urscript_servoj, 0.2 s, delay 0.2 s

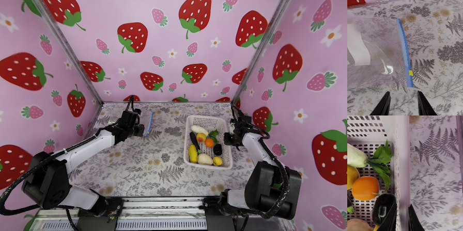R joints -16 83 55 -41 -7 -8, 315 -383 109, 38 -2 -92, -13 -99 -3, 17. L joints -24 89 61 -21 -9 -9, 388 148 145, 63 -15 -76, -23 -97 0, 37. Camera -51 -55 796, 64 0 -77, -1 -100 0
servoj([-0.2860, 1.4550, 0.9644, -0.7070, -0.1135, -0.1371]) # right
rq_move(207) # right
servoj([-0.4247, 1.5612, 1.0626, -0.3624, -0.1508, -0.1579]) # left
rq_move(154) # left

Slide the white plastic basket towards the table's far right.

servoj([-0.3801, 1.4845, 0.9992, -0.7368, -0.1153, -0.2300]) # right
rq_move(248) # right
servoj([-0.4249, 1.7252, 1.1347, -0.2763, -0.1678, -0.1767]) # left
rq_move(155) # left
